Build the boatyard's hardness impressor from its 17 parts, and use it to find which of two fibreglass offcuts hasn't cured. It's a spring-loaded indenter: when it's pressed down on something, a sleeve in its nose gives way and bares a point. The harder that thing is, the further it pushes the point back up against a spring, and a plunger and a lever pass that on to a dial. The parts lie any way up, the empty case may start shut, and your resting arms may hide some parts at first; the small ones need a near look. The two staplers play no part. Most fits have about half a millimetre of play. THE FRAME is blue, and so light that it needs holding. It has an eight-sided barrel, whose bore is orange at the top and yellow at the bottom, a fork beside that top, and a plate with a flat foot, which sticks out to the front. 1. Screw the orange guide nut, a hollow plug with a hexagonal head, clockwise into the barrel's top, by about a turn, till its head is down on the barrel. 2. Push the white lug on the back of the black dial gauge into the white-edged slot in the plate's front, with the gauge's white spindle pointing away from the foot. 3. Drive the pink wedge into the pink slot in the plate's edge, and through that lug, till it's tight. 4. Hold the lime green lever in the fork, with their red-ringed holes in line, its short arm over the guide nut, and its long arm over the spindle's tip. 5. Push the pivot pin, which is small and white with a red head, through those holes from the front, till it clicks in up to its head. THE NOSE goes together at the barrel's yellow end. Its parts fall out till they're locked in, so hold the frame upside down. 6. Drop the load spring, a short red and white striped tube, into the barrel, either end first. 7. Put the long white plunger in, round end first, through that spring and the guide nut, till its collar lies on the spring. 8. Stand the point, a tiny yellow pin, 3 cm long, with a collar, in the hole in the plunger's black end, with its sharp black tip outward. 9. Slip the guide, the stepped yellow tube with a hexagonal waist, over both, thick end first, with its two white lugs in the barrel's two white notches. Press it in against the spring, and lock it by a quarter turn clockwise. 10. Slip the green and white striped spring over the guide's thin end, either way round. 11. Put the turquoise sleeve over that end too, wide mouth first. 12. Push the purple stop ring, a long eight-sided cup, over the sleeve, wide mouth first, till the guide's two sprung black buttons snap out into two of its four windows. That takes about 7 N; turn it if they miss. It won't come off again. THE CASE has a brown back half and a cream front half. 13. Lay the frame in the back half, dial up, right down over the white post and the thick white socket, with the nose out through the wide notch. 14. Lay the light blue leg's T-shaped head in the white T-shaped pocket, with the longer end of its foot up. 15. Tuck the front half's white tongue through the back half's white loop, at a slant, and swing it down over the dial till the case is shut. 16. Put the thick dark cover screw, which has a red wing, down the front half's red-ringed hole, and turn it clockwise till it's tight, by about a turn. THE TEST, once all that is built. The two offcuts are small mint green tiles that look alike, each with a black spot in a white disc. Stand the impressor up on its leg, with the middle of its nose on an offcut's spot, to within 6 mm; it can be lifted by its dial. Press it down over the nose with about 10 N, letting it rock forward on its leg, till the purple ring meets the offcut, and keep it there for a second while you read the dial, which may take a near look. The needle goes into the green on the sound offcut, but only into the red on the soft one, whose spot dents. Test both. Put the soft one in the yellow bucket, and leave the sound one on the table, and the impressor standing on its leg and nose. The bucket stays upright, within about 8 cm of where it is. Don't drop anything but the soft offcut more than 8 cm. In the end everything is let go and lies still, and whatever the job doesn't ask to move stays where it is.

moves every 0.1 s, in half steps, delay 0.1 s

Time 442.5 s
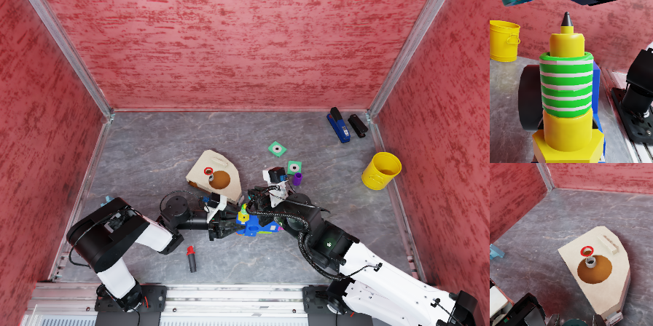C560 R508673327436530571577528558018 L503699316600503500501477403036

R489436484537496529490
R491442492530498525490
R491454490524498520490
R493458491520498517490
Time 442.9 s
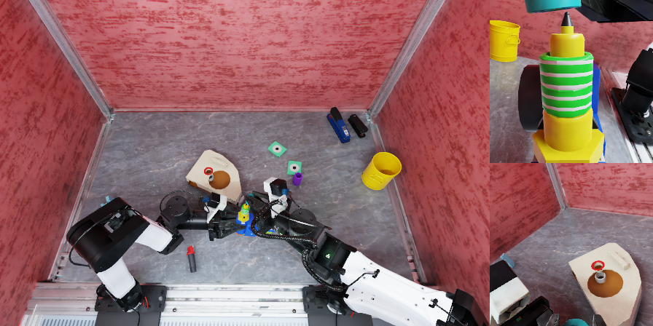C560 R507673324432518572573526563018 L503699316600503500501477403036

R493462491517498516490
R494468493515498515490
R493474491512498513490
R491478492510496512490
